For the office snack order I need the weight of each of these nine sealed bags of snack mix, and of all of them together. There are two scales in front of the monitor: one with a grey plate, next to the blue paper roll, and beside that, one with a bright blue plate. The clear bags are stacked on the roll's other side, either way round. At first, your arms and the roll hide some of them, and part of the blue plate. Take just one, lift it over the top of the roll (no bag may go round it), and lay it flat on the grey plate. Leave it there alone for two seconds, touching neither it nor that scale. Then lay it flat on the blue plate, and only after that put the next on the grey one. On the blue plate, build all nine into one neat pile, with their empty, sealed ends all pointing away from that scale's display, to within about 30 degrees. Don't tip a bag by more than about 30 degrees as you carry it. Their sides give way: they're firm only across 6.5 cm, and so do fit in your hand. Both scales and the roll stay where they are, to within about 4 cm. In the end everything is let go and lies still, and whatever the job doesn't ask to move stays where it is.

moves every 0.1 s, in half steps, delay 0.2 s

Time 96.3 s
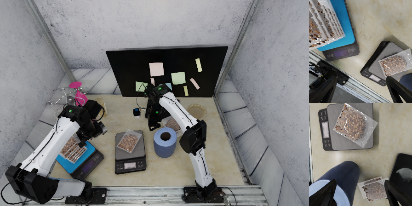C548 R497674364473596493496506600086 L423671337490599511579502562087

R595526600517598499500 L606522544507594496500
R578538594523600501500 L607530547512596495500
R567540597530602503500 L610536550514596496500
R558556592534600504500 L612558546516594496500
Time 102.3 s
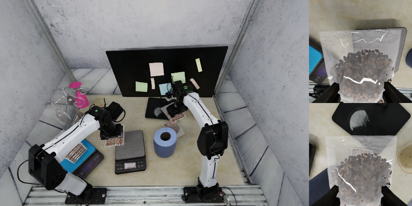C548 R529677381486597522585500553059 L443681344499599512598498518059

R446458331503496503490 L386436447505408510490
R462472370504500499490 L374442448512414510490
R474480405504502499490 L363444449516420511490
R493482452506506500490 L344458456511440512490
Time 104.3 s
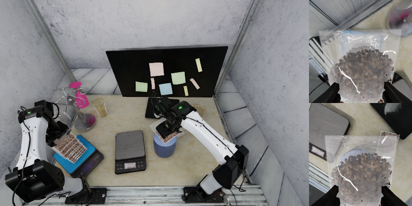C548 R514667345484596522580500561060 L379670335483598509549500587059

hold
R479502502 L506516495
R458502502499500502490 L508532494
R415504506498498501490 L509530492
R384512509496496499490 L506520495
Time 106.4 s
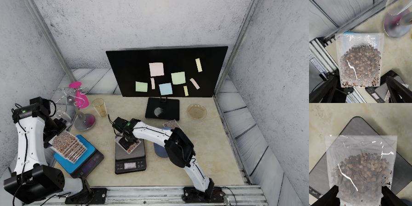C548 R460705348479596518565500576060 L380663334482598513549498587087

R501530496497498497528
R504532495495498494528
R504528495495498494525
R504524495497498495500
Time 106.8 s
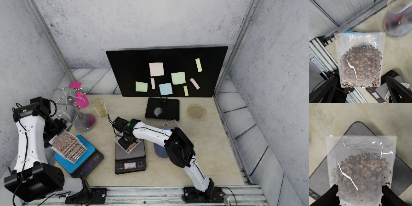C548 R459705349477596519564500577074 L380663334483598511549499587087

R506516495
R503506497
R511480493497500495500
R518456489494500492500
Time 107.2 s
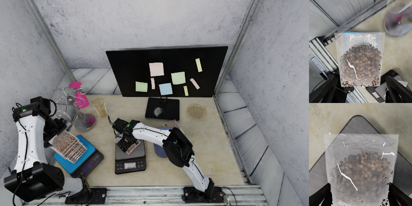C548 R460708348479596518564500577086 L380663334483598511549499587087

R541410502494504492500
R557370517497508495500
R589356537499514498500 L524500497502494501500
R620350553500520500500 L550500494504490501500
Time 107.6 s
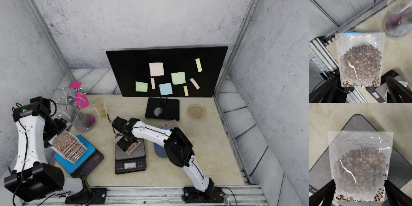C548 R461704347482597516564499577086 L380663334482598511549499587087

R642354561501524502500 L597502489508488500500
R648362563503524505500 L631506481511484499500
R651384562505518506500 L650510486509486497500
R651402562505514506500 L653514498507484496500
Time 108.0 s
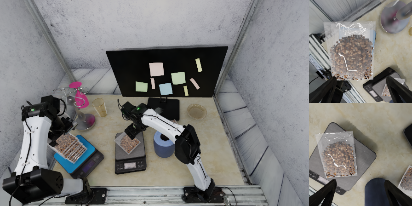C548 R477686359485597518572498569086 L391663336482597513550497586087

R652430564505510506500 L648524513501486496500
R651448568507508506500 L645532525496490499500
R646476571508508509500 L641540538492492500500
R639500573510510509500 L642540549494496500500
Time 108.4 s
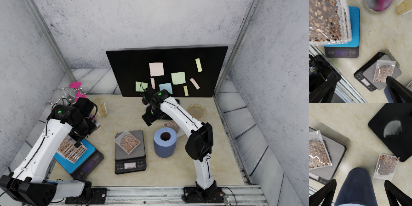C548 R498676370486597520579498561086 L416663336484597518555493583087

R608542566514514510500 L641554553498500499500
R580572561517516511500 L642566555501504498500
R546600541518514510500 L620592544503506497500
R519606535518512510500 L603610539504506495500
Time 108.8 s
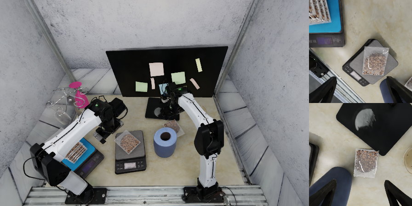C548 R526684383489597520586500550086 L444672344484598513559500580087

R506582523516510509500 L559606518501504498500
R503556520514508508500 L527598502496502501500
R498520522514506508500 L507562496
R498498520510506507500 L501534498
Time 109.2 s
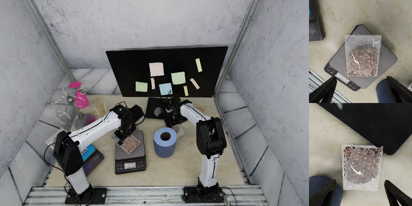C548 R532706381490598518588500547086 L459688348484598513563500577087

R497486518508506507500 L501516498
R500484515507506504500 L498514493
R502486509505506506500 L495514490
R502486507503506505500 L493512489
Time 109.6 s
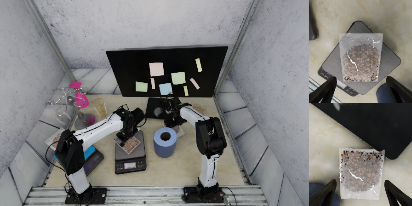C548 R531709383489597522588499547086 L460692349484598514563499577087

R501488504 L495510490
R501488502 L498506493
R498488501 L499504496
R499488502
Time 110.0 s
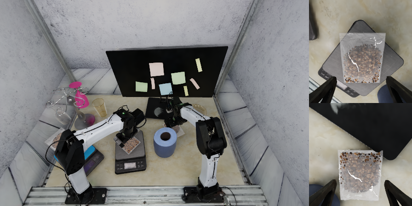C548 R531709384488597523589500545086 L459694348484598513563500577087

R499490502
R499490502
R499490502
R499490502
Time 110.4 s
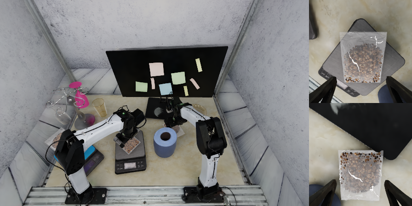C548 R531709384488597523590501544086 L459694348484598512563501577087

R499490502
R499494502
hold
hold
hold
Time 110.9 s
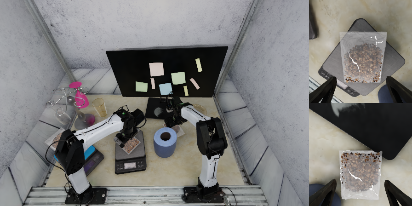C548 R531708384487596524590501544086 L459694348484598512563501577087

R498520501 L498530506500502500500
R496542501 L498558514500504500500
R496560501 L500574515
R497578497 L507570519
R499576496 L511540520507504496500
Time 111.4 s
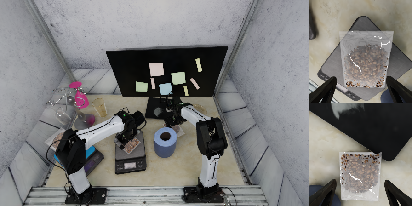C548 R531708385487596525590500544086 L458700347482598510564504577087

R499570498 L511516520508504494500
R499558496495502496500 L509500517508502494500
R500548494495502496500 L506498514506502495500
R500544492493502496500 L503498511
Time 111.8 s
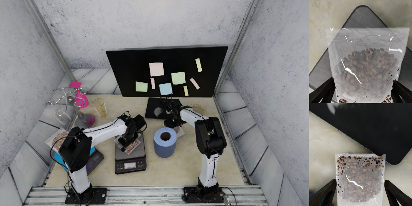C548 R531713385487595527590500544086 L459707348482598510564504577087

R503544489493500496500 L502498509
R506546487491500495500 L500498506
R506546487491500495500 L499498504
R505538489491500495460 L499498504500502500460
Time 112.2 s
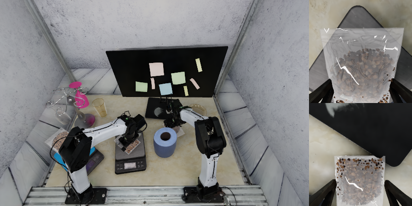C548 R531714386486595528590500544086 L460707349484598512564502576087

R504524493495500496460 L499496502500500500460
R502506499501500498460 L500496500500500500460
R502504499501500498460 L502496501500500500460
R501506498500500500460 L502496501500500500460
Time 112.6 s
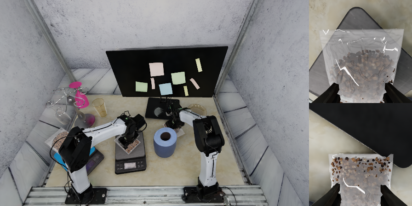C548 R531718384487596524590501544058 L459707349484598512565502576059

R501506498498500499460 L502496501500500500460
R501506498 L502496501
R506482487495498496490 L494470492497500503490
R509460476489496495490 L489446482492500506490
R509406469485478494490 L479396479492498506490
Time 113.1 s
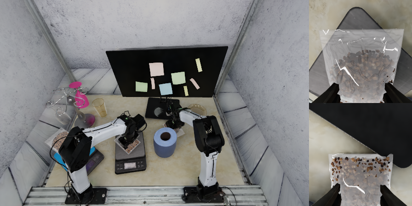C548 R531718384487596524590501544058 L459707349484598512565502576059

R508354467486462492490 L470358476493496504490
R500308471491442495490 L445336473498494501490
R494284465494430500490 L422330468500492500490
R483288437497420503490 L390352457504492499490
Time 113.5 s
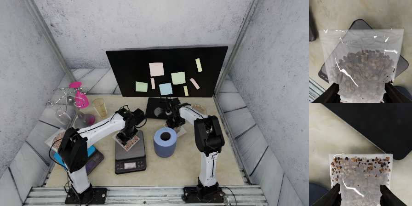C548 R532713382490598516587501549058 L459696349482598510564504576059

R475302409496414505490 L373374451511494499490
R458350367496412507490 L355406442515496500490
R441380342497412510490 L344426441518498503490
R427416318498420512490 L334456440512500510490
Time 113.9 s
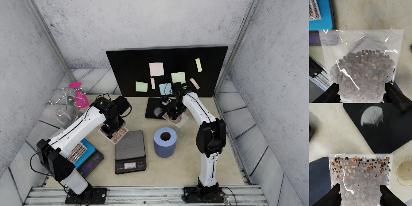C548 R529681382484598516563498577058 L443669346487598516559494581059

R426438313500428515490 L334470448508502515490
R445460342500446513490 L334488461497504518490
R459468377500462513490 L335498472490508518490
R477472430501478511490 L339512487482510511490
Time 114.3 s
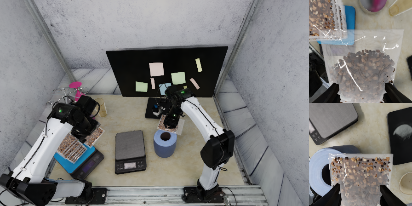C548 R518671357478597507529500596058 L416659337485596523551488585059

R488474463502490509490 L344522499478512504490
R493474481502494509490 L380526510482512497490
R495474482502494509490 L412524522491512495490
R495474482502494509490 L455508524503514497490
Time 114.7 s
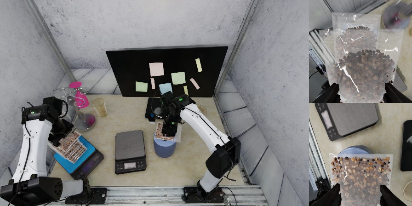C548 R515670347476597503519501598058 L388661332480597510544500590059

R495474482502496509490 L482496524508512500490
R496474484502496509490 L494490521510508501490
R498478487502496507490 L494492519510506503490
R498486491 L495492517510504503490
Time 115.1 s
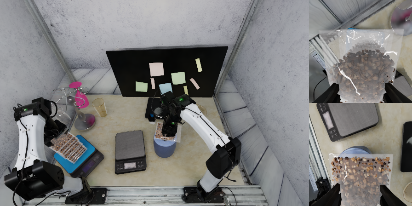C548 R515669346475597503518501598058 L380664332483598506548503588059

R499494498 L495494517510502503490
R498496501 L495494515508500502490
R497498503 L497494511506500502490
R499498504 L498496506
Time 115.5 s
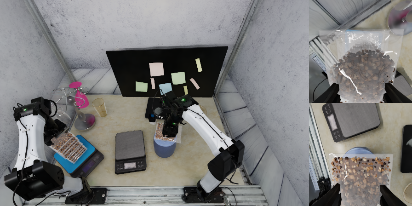C548 R515667345472596503516502599058 L380664333483598507549502587059

hold
hold
hold
hold
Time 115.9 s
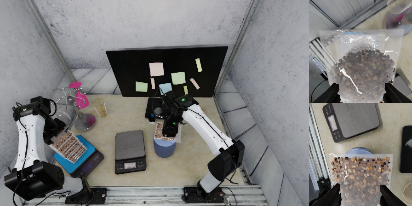C548 R514667345472596504516501599058 L379663335483598510549500587059

R477504501499492498490 L506518495
R454504499500484494490 L509536492498500499490
R406508501500460492490 L509534492
R374516504500442487490 L506520495
R357524511507428490490 L502504501
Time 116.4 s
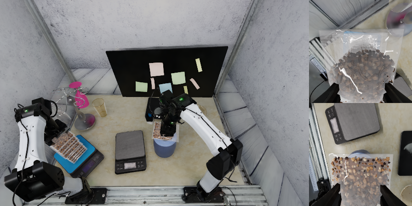C548 R511665345471596504513500599058 L380665335483598510549500587059

R354526513512418493490
R370532509518416501490 L502504499500498500529
R376532509523414507490 L503504497498498499529
R388556504519414506490 L503504497498498499525
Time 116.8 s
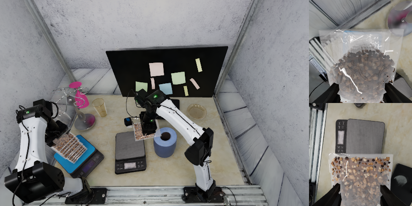C548 R486666346471596498478496597058 L380667334483598510550500587059

R386574505519410508490 L503504497
R412622501507410498490 L504482493
R443658495500410487490 L505458491
R481676492490424478490 L501436498507500504500
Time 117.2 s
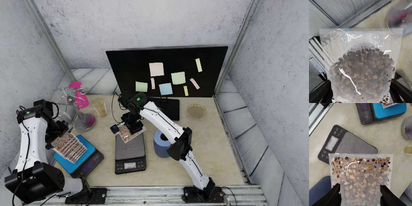C548 R463672349466594497436479574058 L380668334483598510549500587087

R505676491484436476490 L498428501514500508500
R514638488484460478490 L499456498507500506500
R514608489484478483490 L500478494
R510568495489492488490 L500490494
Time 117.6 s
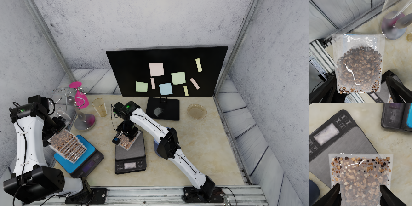C548 R458696348478596483412488547058 L380659335480597516549496587087

R509546497490496491490 L497492495
R509534497492498491490 L497492497
R510532495492500491490 L497492497
R516530490491500489530 L496494499
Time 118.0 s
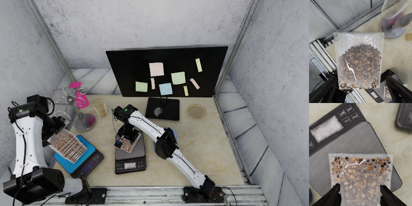C548 R458703348482596479409491541058 L381658334480597516549496587087

R520530489489502488530
R517526491490500491526
R516524490490500491500
R511516493494500492500
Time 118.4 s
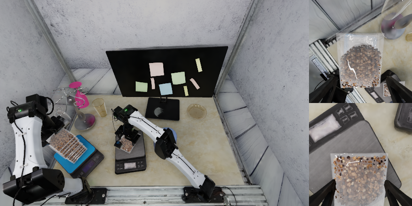C548 R458704348481596479409491541086 L380657334479596516549496587087

R508508494497500495500
R511474493500502500500
R512450493501504502500
R520400497506520508500
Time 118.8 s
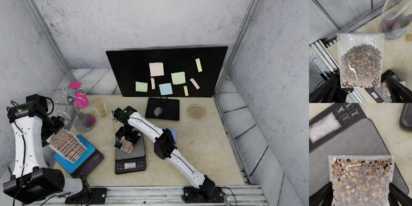C548 R458707347484596476409495541086 L380657334479597515549497587087

R525350501511536514500
R563318500509558511500 L527500500506496502500
R588308505510572509500 L553500497512490502500
R621344507504584501500 L602502493516486501500
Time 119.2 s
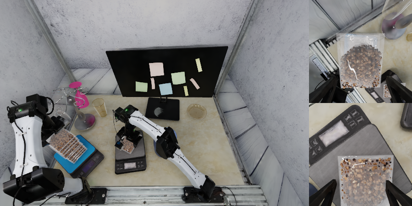C548 R462700345484596476412497548086 L380657334479597515549497587087

R630384514501588498500 L631504487519482499500
R642426513497588495500 L651510497517484499500
R645444516501584496500 L653518504511484497500
R649454517508576502500 L643530516496510499500
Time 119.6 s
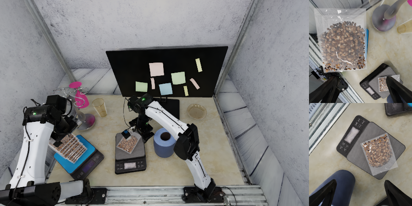C548 R483678343478596480437502577086 L399656335479595523553491584087

R646458521515568506500 L632536525484536504500
R635464524519570506500 L612536531479558506500
R624472527520574504500 L602530535479572506500
R602480528523580501500 L597530533482584503500
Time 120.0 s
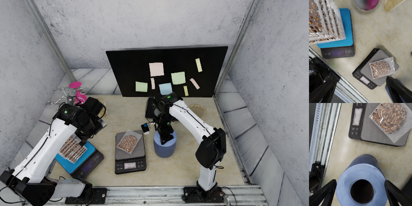C548 R507674341478596481467511594086 L423660337483595525563491577087

R591484529521586498500 L597534533484590499500
R586482532523588499500 L595542532488596498500
R588482535525588501500 L595546532493598496500
R584482533525574501500 L593556532498600493500
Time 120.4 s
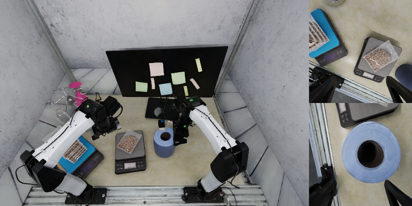C548 R529672339475596492511512599086 L440666344488597520590502544087

R578482532525558501500 L591570529500602494500
R548482533525536501500 L580596524501598496500
R524484532523518499500 L575612522504596495500
R507484533523508499500 L550610509501574496500
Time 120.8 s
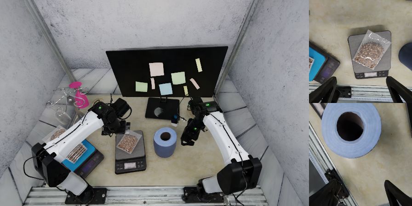C548 R541672339474597501544510589086 L451673347497598521600502504087

R503484532523504499500 L532598499497552495500
R503484532523504499500 L523560501500532494500
R503484532523504499500 L518530501500518492500
R502484528521504498500 L515512505502512492500
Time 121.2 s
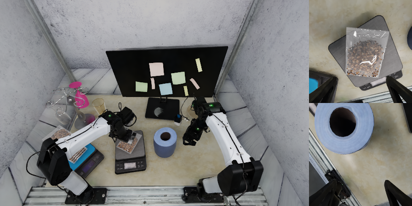C548 R544672340475597504550510586086 L457691347503598517594503465087

R501488523515502498500 L513508500500508494500
R499494516509502498500 L507510496497506495500
R499498510 L506510493497504497500
R498500506 L504510493
